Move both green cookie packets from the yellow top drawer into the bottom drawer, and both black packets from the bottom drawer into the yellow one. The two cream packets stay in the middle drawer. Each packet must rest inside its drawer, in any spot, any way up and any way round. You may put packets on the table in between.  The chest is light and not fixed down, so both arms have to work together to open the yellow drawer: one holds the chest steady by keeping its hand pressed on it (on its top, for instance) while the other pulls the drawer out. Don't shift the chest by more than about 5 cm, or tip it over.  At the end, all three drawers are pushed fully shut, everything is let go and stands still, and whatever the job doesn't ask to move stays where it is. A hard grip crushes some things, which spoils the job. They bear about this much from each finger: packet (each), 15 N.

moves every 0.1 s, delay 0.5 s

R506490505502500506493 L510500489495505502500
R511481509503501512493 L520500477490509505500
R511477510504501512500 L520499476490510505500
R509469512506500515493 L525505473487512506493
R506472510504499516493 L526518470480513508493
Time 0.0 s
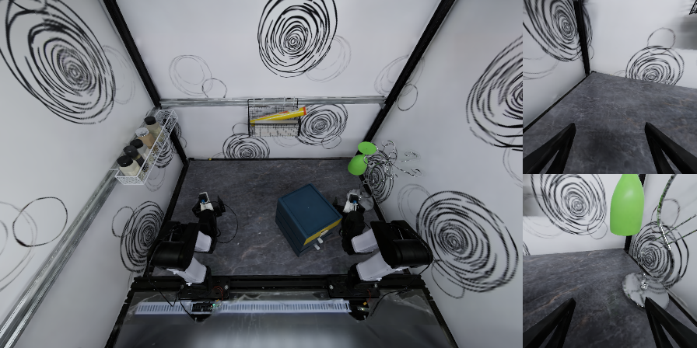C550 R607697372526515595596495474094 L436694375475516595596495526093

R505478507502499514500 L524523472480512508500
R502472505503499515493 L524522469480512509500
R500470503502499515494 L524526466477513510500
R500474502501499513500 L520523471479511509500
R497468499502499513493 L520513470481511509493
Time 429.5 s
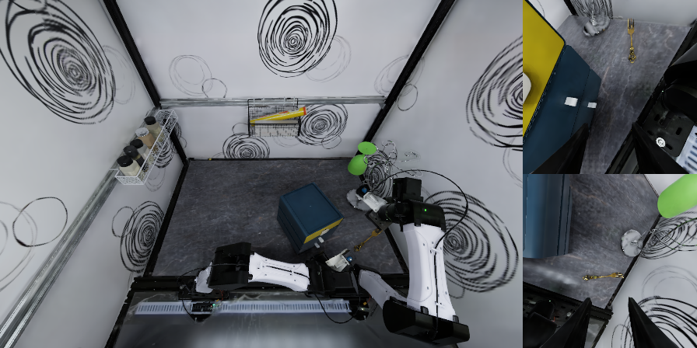C550 R610662334512588546576462552050 L570697304546567559557528423059

L493519517501496501500
L491516521501495502500
L488517522501494503500
L488518518501495504500
L488518513501496504500
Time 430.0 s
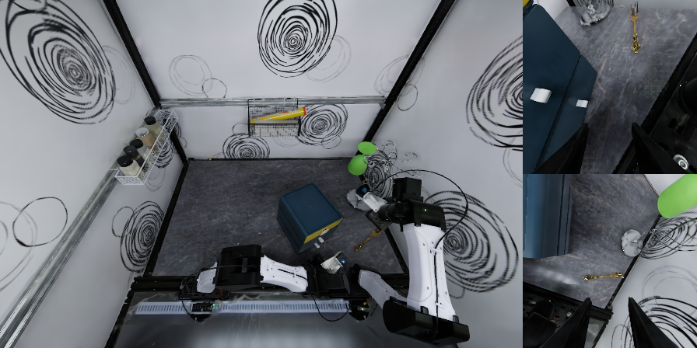C550 R610662334512588546576462552050 L570709305546566560559527424059

L489518509500498504500
L489518508500498504500
L488518509500499504500
L489517509500499503500
L489516509500499503500
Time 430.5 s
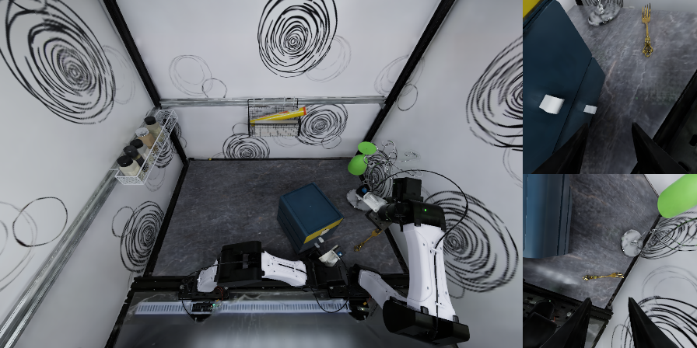C550 R610662334512588546576462552050 L569709311545564562564526427059

L491514508
L492512507
L491512507
L490511507500501503500
L491510506500501503500
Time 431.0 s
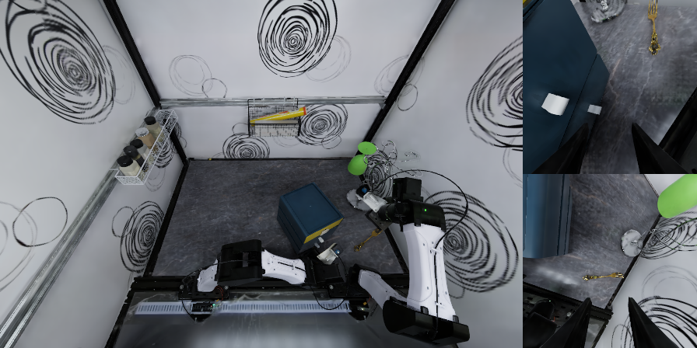C550 R610662334512588546576462552050 L568710314543565563565527429059

L493509504
L495507502
L495507501
L495507501
L495507501
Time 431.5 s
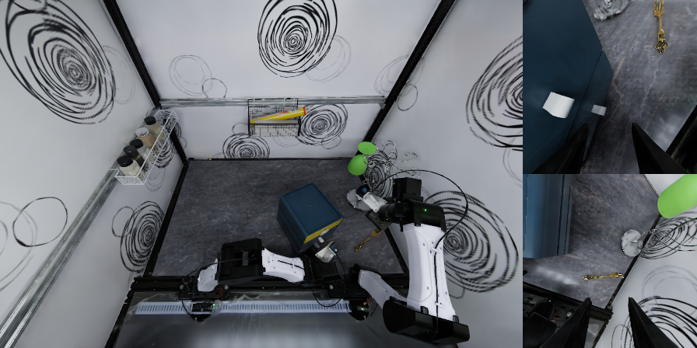C550 R610662334512588546576462552050 L566712316542565564565527429059

L495506501
L497504501
hold
hold
hold
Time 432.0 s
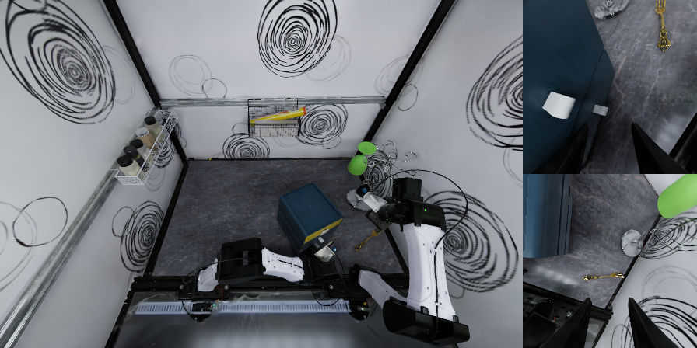C550 R610662334512588546576462552050 L566712316541565564565528429059

hold
hold
L499499501
L499499502
L499499503
